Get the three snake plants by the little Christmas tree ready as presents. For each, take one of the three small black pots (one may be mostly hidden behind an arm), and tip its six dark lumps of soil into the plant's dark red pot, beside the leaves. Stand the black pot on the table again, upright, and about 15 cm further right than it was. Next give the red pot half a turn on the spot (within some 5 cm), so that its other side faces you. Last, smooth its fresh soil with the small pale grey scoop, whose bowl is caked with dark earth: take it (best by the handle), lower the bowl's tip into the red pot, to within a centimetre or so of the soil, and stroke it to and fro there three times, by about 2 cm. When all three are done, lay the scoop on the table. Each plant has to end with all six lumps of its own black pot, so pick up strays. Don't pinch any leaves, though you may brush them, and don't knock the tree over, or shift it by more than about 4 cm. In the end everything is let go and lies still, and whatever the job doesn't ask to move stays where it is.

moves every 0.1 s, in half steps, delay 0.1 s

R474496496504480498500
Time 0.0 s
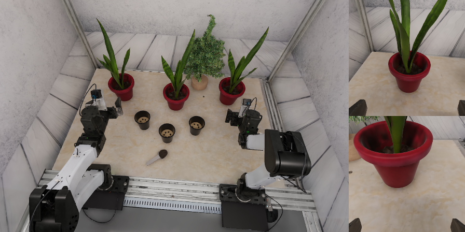C557 R590691385509540591600500491096 L431660380500518598600496501095

R449492490510462497500
R409490471515432493500
R380484456525408490500
R363482439533392489500
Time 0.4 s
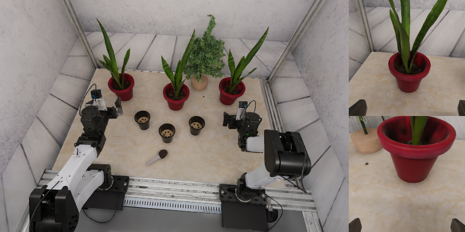C557 R579694380482539590598499520096 L431660380500518598600496501095

R352480426541382489500
R353490418542382497500
R361496413538384503500
R379494421527400516500
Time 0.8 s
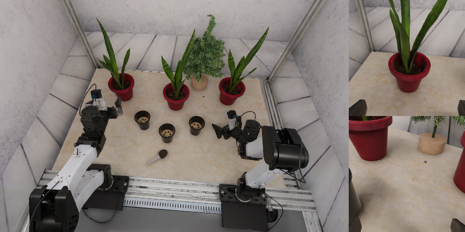C557 R559698369437529572575496566096 L431660380500518598600496501095

R394488428518412523500
R420488452508436521500
R442492473503456518500
R467490485503474512500
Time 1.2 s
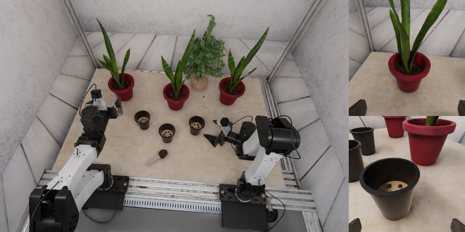C557 R550699363418521553554501584096 L431660380500518598600496501095

R481492489503484508500
R487488493502490506500
R490490495502492504500
R490492495502492504500
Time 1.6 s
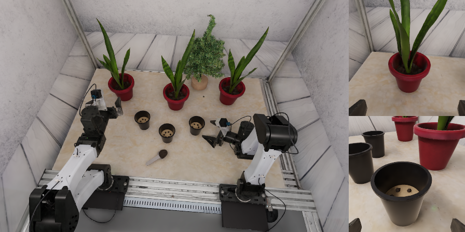C557 R548698362416520550551501586096 L431660380500518598600496501095

R490492495500492504500
R492494497500494502500
R496496498
hold
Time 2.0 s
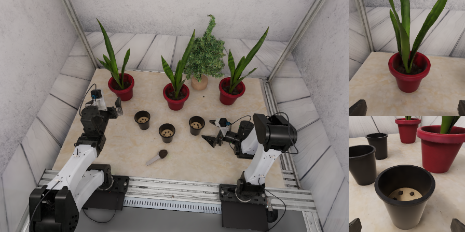C557 R547697362414518548549501587096 L431660380500518598600496501095

hold
hold
hold
hold
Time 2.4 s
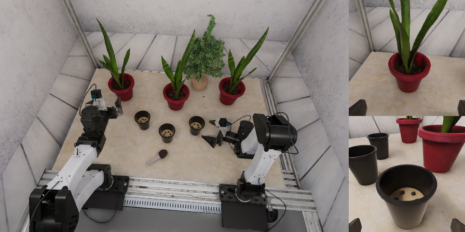C557 R547698361414519547548502587096 L431660380500518598600496501095

hold
R500496502
hold
hold
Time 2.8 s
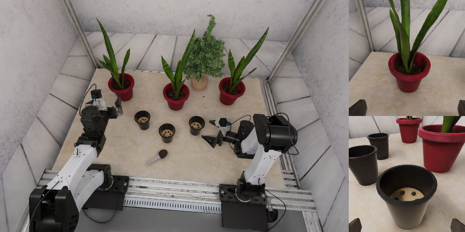C557 R547698361414519547548502587096 L431660380500518598600496501095

hold
R495500512506504500500
R488500523508508499500
R469510537506508500500
R455524544502510500500
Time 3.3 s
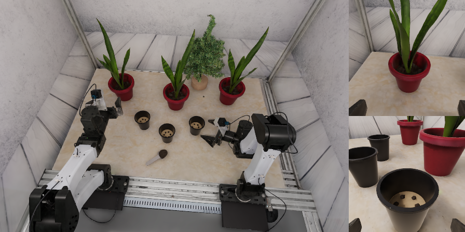C557 R544697363414517547548499588096 L431660380500518598600496501095

R446532547498510500500
R445536543496510500500
R459528533496508502500
R472524524496506502500
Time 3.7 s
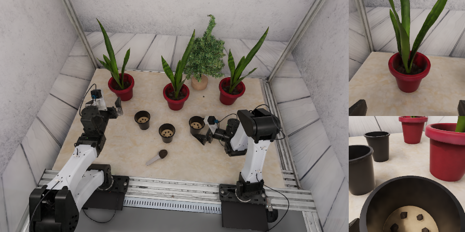C557 R532702368413518545546500589096 L431660380500518598600496501095

R491516517498508500500
R501512510498508500500
R505510508498506500460
R504510506498506500460
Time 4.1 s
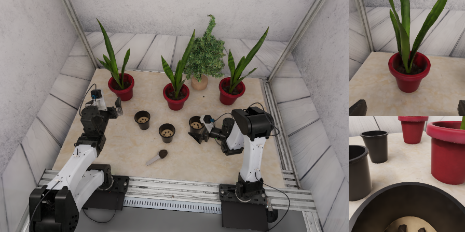C557 R531703369413518546546500589077 L431660380500518598600496501095

R504512504496506500476
R504512504496506500484
R504512504498504500484
R504512502498504500484
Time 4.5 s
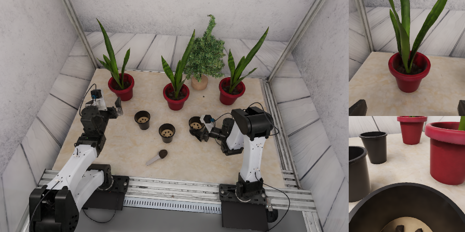C557 R531703369413517546547500588070 L431660380500518598600496501095

R506506500490504499490
R506502498482504497490
R519470511480514500490
R528440522478522504490
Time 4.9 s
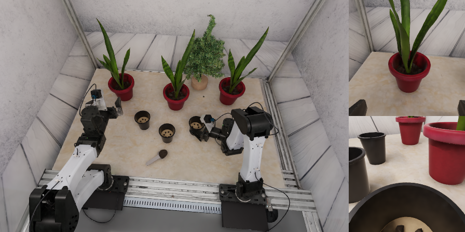C557 R532702370415520549551505586070 L431660380500518598600496501095

R554410546477538516490
R574390570478550528490
R593400585462564547490
R600410590449568562490
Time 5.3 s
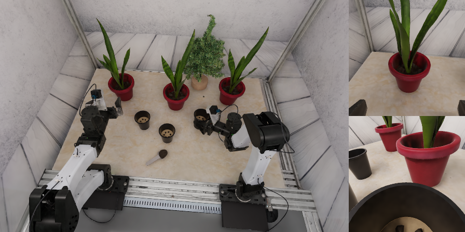C557 R541690378425519564567519572070 L431660380500518598600496501095

R593416587436568581490
R589414581431568594490
R584412573434564602490
R582412568438564607490
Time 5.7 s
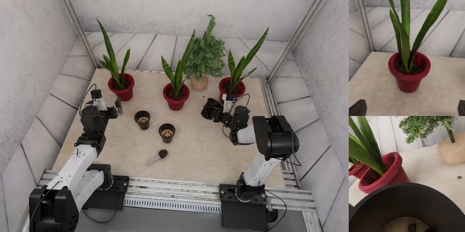C557 R554683390444520581569565531070 L431660380500518598600496501095

R578412568450560604490
R574410568460556598490
R556416572478542576490
R540420575494530555490
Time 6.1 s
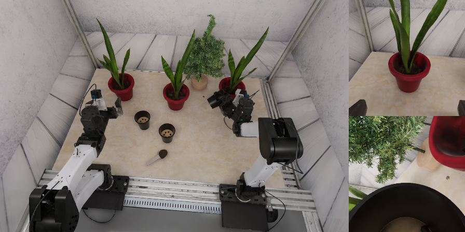C557 R564676402462522590532594491070 L431660380500518598600496501095

R520440575505516532490
R506466572507508515490
R500478554509502507490
R499472540510500503490
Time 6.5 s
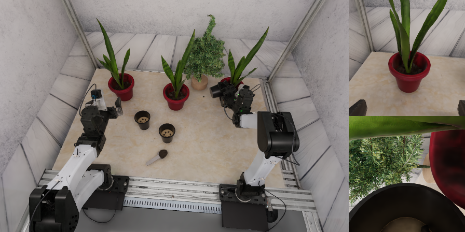C557 R566677412465522591523596486070 L431660380500518598600496501095

R498458526514500501490
R499454516516498501490
R497454510514498501490
R497454510514498501490
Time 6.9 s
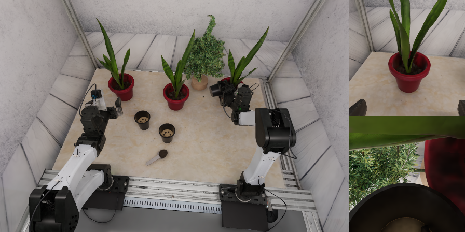C557 R566677413466522591522596485070 L431660380500518598600496501095

R497454510516498499490
R497454510516498499490
R497456508514498499490
R498462506512498499490
R498470502510498499490
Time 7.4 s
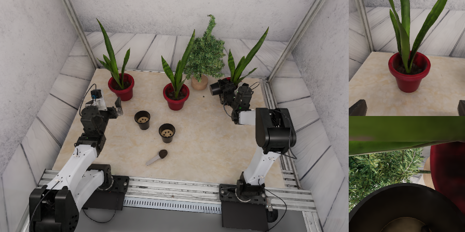C557 R566674415466519592522597488070 L431660380500518598600496501095

R498476500510498499490
R498480498508498499490
R498484498
R498490498
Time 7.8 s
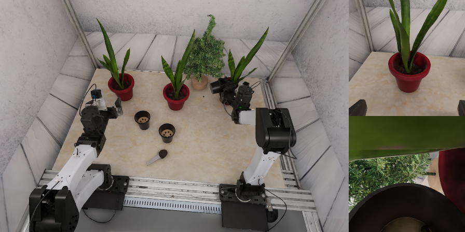C557 R566672415466516592522597491070 L431660380500518598600496501095

R498494496
R500494498
R500494498
R500496498
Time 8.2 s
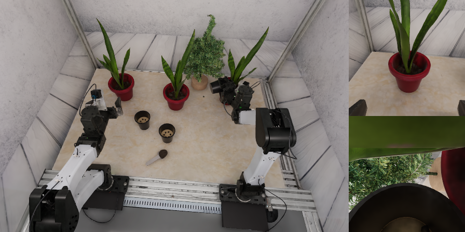C557 R566672415465516592522597492070 L431660380500518598600496501095

hold
hold
hold
hold
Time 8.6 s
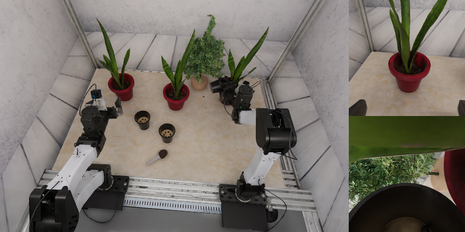C557 R566671415465515592522597492070 L431660380500518598600496501095

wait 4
R502504502495502508490
R502504506491502517490
R507504513484504531490
R510502521479506544490
R514502525474508554490
R518508527471508561490
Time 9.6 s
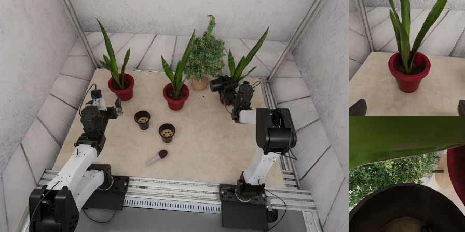C557 R566667417464512592504599488070 L431660380500518598600496501095

R524520522465508563490
R526526520463508565490
R525532516465508559490
R523534514466508555490
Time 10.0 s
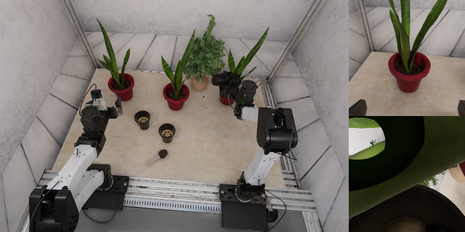C557 R569664419464511593480596481070 L431660380500518598600496501095

R521536512471506540490
R519536513476506530490
R515536513482504520490
R511536511485502513490
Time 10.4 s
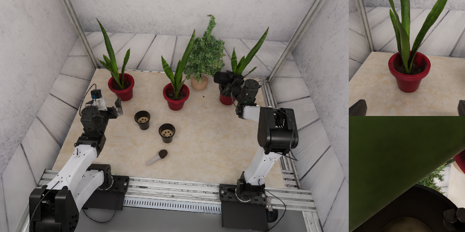C557 R571664419464511593466591475070 L431660380500518598600496501095

R509538511485502509490
R509538511487502507490
R509538511487502507490
R509538511486502505490
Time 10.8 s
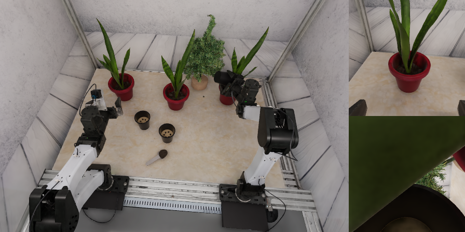C557 R571665420464512592463589474070 L431660380500518598600496501095

R509536507488502505490
R506524504490502503490
R502510502
hold
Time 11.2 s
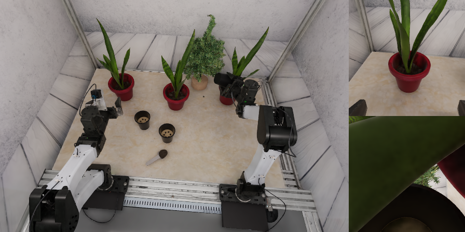C557 R572669420464516592462587469070 L431660380500518598600496501095

hold
hold
hold
R495492486510498479490
R490488473519496460490
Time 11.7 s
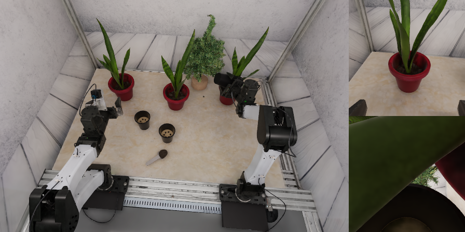C557 R572669420464517592462587470070 L431660380500518598600496501095

R475484438536486425490
R462480403550478398490
R454478381568464376490
R452480375583450365490
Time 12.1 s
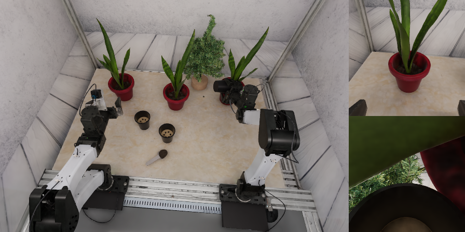C557 R569672409463519591500598479070 L431660380500518598600496501095

R464508380589440362490
R474534382591434362490
R489550385595434366490
R488556383602432369490
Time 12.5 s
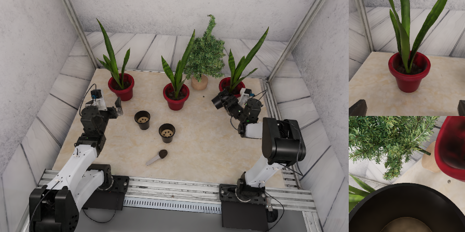C557 R567678392448517583558579520070 L431660380500518598600496501095

R486566381601432379490
R486580379597436390490
R489582393581446411490
R489576409569456430490
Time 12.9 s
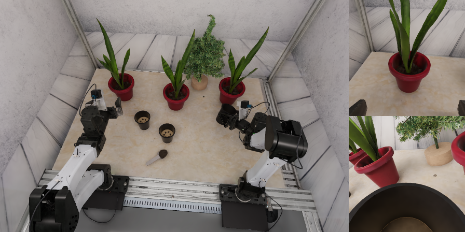C557 R570691377435517574575525561070 L431660380500518598600496501095

R487562437546468454490
R486552455528478474490
R485540465513486487490
R485532469504490496490
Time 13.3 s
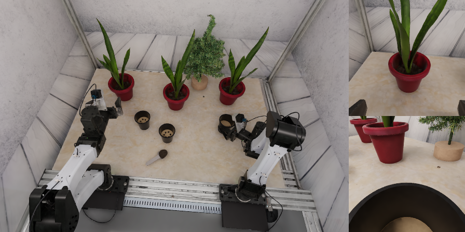C557 R570702371431518570571501570070 L431660380500518598600496501095

R486520473500492500490
R486510473498492502490
R486506475498492502526
R486508475496494502526
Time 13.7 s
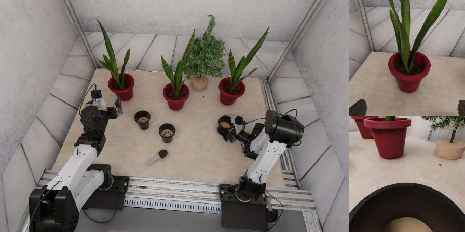C557 R570702371431518570571500570075 L431660380500518598600496501095

R486508475496494504520
R486510475494494504500
R488512477492494505500
R491512483492496503500
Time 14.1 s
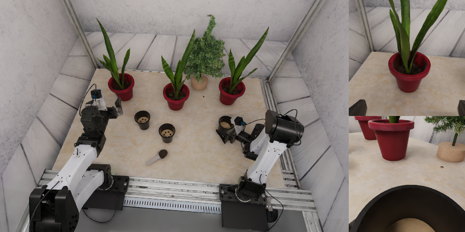C557 R569702369429517568569499572095 L431660380500518598600496501095

R495510488494498502500
R497510492494500502500
R498506496
R498506498
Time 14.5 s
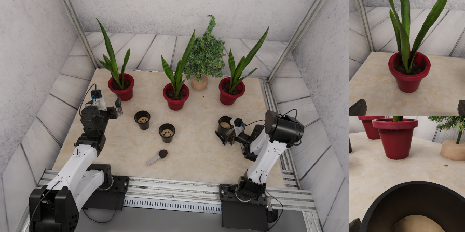C557 R569703368428517568569500573095 L431660380500518598600496501095

hold
hold
hold
hold
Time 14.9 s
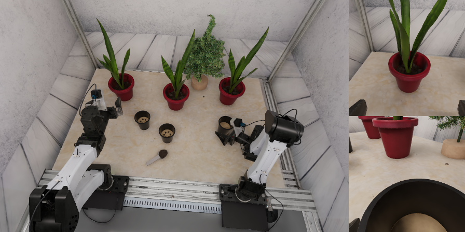C557 R569703368428518568569501573095 L431660380500518598600496501095

hold
R505504490494498502500
R508510479490494505500
R521504466490494505500
R533494459494492504500
R541478457500494504500
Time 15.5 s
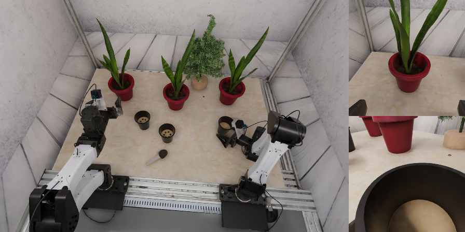C557 R573705364428520567569509572095 L431660380500518598600496501095

R538474455500494504500
R531474457498494504500
R525474460496496504500
R520474468477504510500
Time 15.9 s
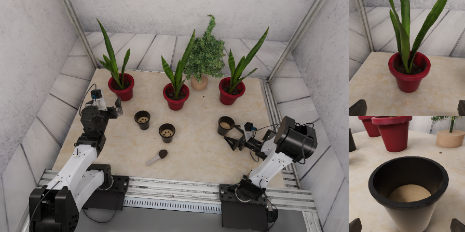C557 R580702360429521567570509571095 L431660380500518598600496501095

R516474475461512513500
R513466491435532515500
R519466507413550515500
R527462532403574520500
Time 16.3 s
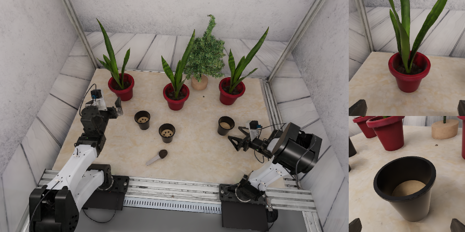C557 R583696358438536569578530555095 L431660380500518598600496501095

R530466550399592522500
R538466577410612527460
R548460596424628526460
R549454604442642533477
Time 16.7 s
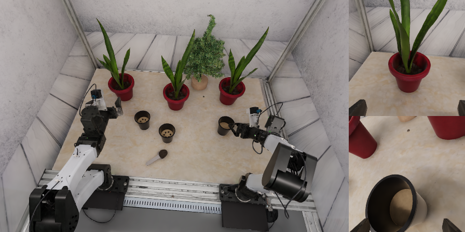C557 R582690369463562569586551501056 L431660380500518598600496501095

R547448609459652535500
R544450601477660542500
R542454593492666545500
R537456583512666545500
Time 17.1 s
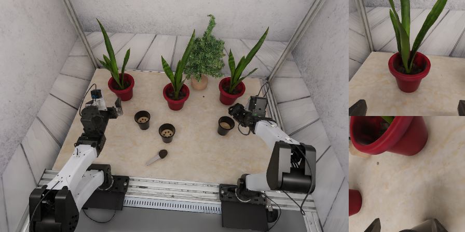C557 R581686383493571570562558447055 L431660380500518598600496501095

R535454579526666544500
R526456576539650537500
R518458573545636532500
R509462557540598521500
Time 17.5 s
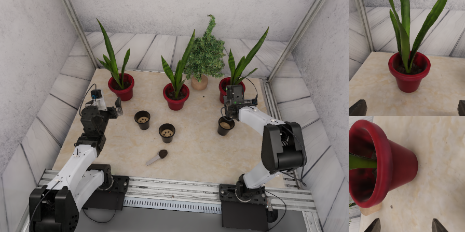C557 R579686396527569567505568427055 L431660380500518598600496501095

R502466544533566513500
R510466523522540504500
R515466513516526499500
R515468509512518495500
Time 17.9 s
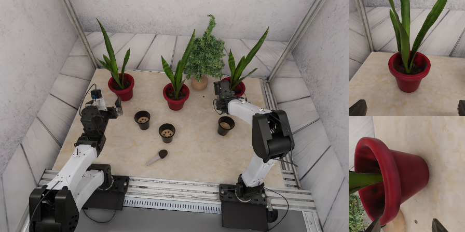C557 R577685401539566565482574435055 L431660380500518598600496501095

R513470507510512495500
R511470507509510493500
R509470509509508493500
R507474507507506493500
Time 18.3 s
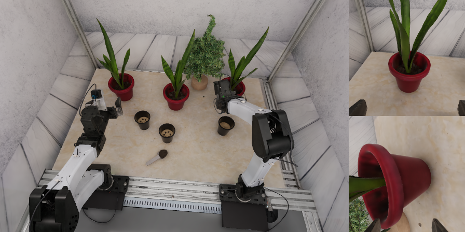C557 R578683401542563565481576438055 L431660380500518598600496501095

R504482506506504496500
R502490502
R502496500
hold
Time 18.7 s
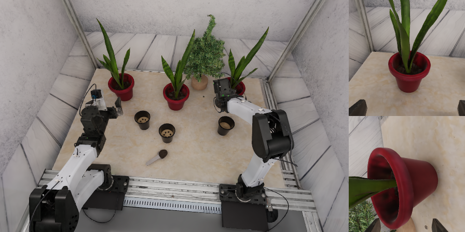C557 R579682402544561565481578440055 L431660380500518598600496501095

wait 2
R499500510
R501504518504496502500
R509516531
R517530541
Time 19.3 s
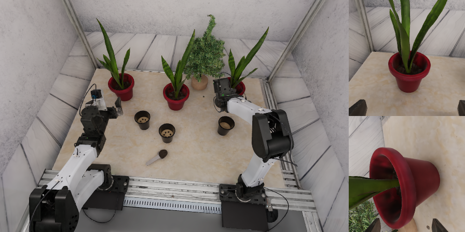C557 R579682404544560567481579441055 L431660380500518598600496501095

R521544542
R526544544
R519532535500496502500
R512522527498496502500
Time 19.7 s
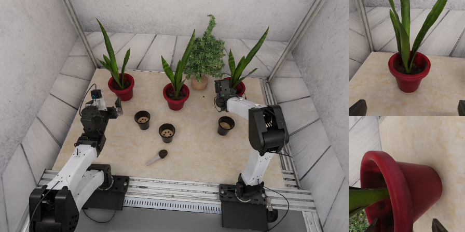C557 R583689408545561565481578440055 L431660380500518598600496501095

R506510520
R503506514
R503508508500496502460
R502510506498496502460
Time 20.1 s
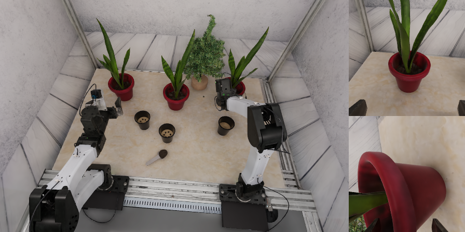C557 R583689409545561565481578440036 L431660380500518598600496501095

R502510506498496502473
R502514504496496502486
R502514504496496502487
R502514502496496502487
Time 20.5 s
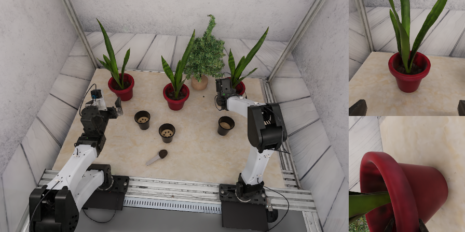C557 R583689410544560566481578441022 L431660380500518598600496501095

R495510506498484502490
R489506511500474502490
R489504507500456502490
R488500501500440502490
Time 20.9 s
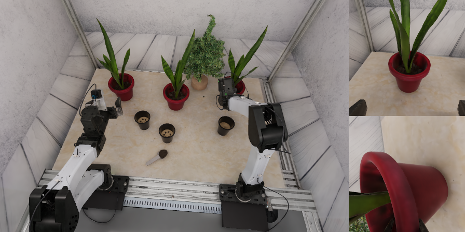C557 R585689412539560570486579440022 L431660380500518598600496501095

R491500491498428502490
R493500485496422500490
R494502480496422500490
R492504477496420498490
